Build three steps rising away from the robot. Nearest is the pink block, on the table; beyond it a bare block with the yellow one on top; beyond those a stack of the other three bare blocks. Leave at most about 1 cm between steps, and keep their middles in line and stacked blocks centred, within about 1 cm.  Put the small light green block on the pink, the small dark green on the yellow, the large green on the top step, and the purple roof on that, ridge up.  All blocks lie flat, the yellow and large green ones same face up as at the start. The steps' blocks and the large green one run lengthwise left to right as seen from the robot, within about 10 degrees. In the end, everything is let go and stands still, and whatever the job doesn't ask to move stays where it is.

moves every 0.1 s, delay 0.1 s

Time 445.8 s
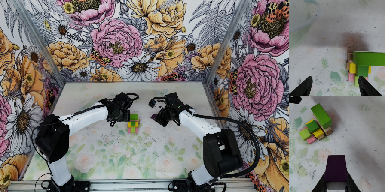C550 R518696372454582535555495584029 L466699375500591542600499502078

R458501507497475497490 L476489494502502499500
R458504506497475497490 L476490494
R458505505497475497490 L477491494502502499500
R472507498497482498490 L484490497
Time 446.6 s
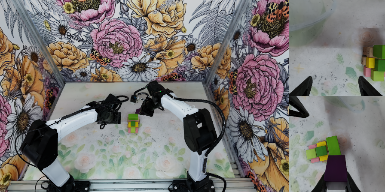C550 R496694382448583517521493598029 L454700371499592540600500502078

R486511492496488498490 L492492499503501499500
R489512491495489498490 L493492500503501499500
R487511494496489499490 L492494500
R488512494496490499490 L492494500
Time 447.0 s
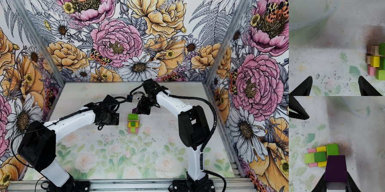C550 R491695384447584512512493599029 L452701370499592540600501501078

R490512492496491499490 L493493500503501499500
R490511492496492499490 L494492500503501499500
R490510493496492499490 L494492500503501499500
R490510493496492499490 L494492500503501498500
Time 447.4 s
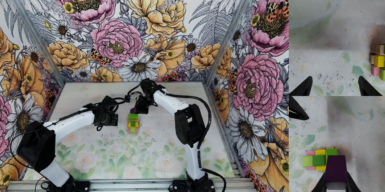C550 R488696384447584509506493600029 L450702370498592539600501501078

R493509492496493499490 L495491500503501498500
R496509491496494499490 L497490501503501498500
R498508490495495499490 L498490501503501499500
R498508490496496500490 L498490501503500499500
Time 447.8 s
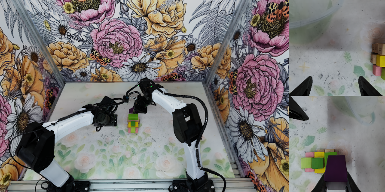C550 R487697385447585508503493600029 L449702369499592539600501501078

R498508491496497500490 L498490501503500499500
R498509490496497500490 L498491501
R499509491496497499490 L498495501
R500509492496498499490 L498499500
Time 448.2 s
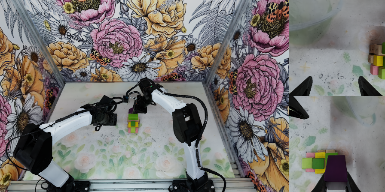C550 R486697384447584506501493600029 L449700370500591542600500501078

R501507494497499499490
R501503497
R501501498
hold
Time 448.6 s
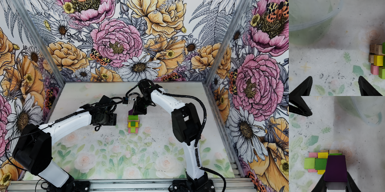C550 R486699383447585503500496600029 L449700370500591542600500501078

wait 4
R500503501500500499490
R500506501499500499490
R500508501
R500511501498500498490
R500513501
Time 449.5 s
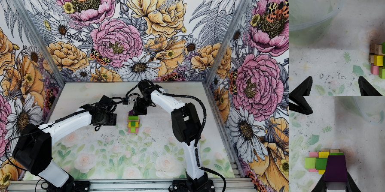C550 R486700382447585502500497600029 L449700370500591542600500501078

R500513501
R500512502499500498490
R500511502
R500510502
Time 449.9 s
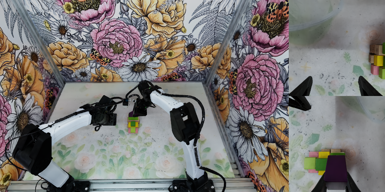C550 R486702382448586500500499600029 L449700370500591542600500501078

R500507503
R500505503
R499505504
R499504504
R499504503
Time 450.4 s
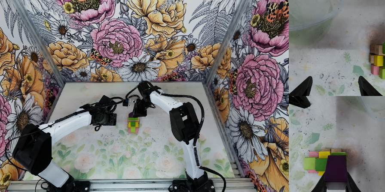C550 R486704382449586500500500600029 L449700370500591542600500501078

R500502503
R500500503
R501501502
R501500502
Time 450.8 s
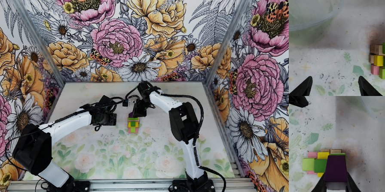C550 R486704382449586500499500600029 L449700370500591542600500501078

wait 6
R501500501500500500520
R501500501500500500520
R501500501500500500518
R499498500
R499488500501500502500
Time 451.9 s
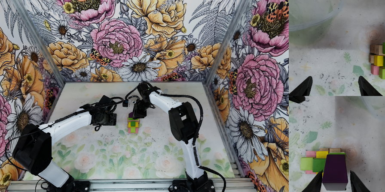C550 R487705383450587500499499600047 L449700370500591542600500501078

R499481500502500503500
R499469500504500505500
R499459499506500506500
R499448499508500508500
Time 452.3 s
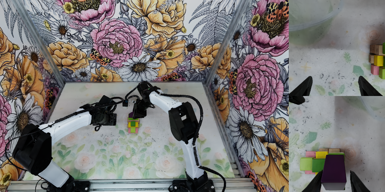C550 R486705383450587501499499600047 L449700370500591542600500501078

R498440498509500509500
R507447498507500508500
R515458496503500505500
R528469495499499502500
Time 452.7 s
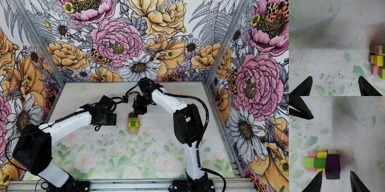C550 R487694384446584507500491600047 L449700370500591542600500501078

R538473495496499501500
R540473493496499500500
R535473490496498501500
R527474487496497501500
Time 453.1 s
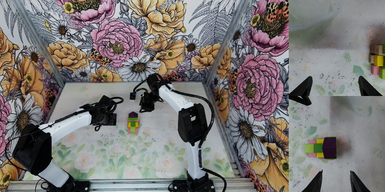C550 R498691386449586506502494600047 L449700370500591542600500501078

R516476486498497502500
R512477487498497503500
R511479487498498503500
R511478489498499503500
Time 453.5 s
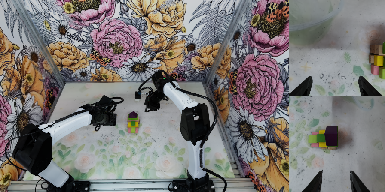C550 R505690385451587502500497600047 L449700370500591542600500501078

R512478491499499503500
R510479492499499503500
R509480491499499503500
R508480491499499503500
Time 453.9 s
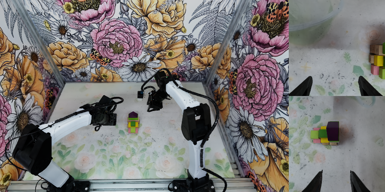C550 R508688385452588501500499600047 L449700370500591542600500501078

R508482491498499503500
R505483491499500503500
R502484491499500504500
R500486491499500504500
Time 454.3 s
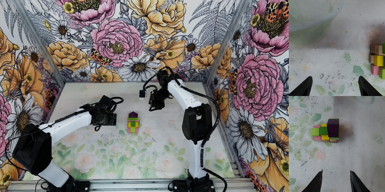C550 R511687385452588501499499600047 L449700370500591542600500501078

R500486491499500504500
R500486491499500504500
R500486491499500504500
R500487492499500503500
R499490493
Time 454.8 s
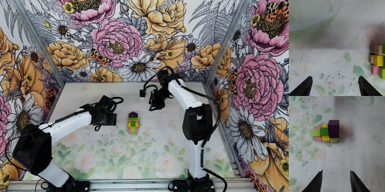C550 R511685384451587501500499600047 L449700370500591542600500501078

R499496496
R499500498
R500502500
R500502501
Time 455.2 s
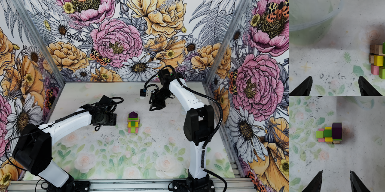C550 R511683382449586500499500600047 L449700370500591542600500501078

R500502501
R500502501
R500502501
R500502501
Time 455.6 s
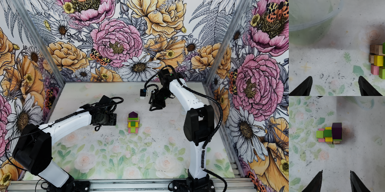C550 R511683382449586500499500600047 L449700370500591542600500501078

R500502501
R500502501
hold
hold
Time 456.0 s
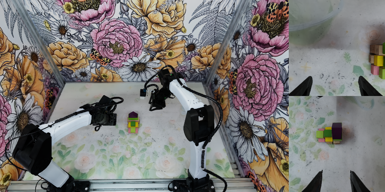C550 R511683382449586500499500600047 L449700370500591542600500501078

R500502501
hold
hold
hold
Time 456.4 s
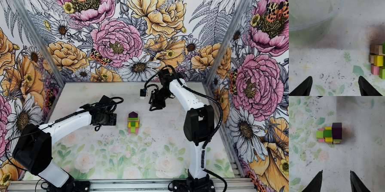C550 R511683382449586500499500600047 L449700370500591542600500501078

done
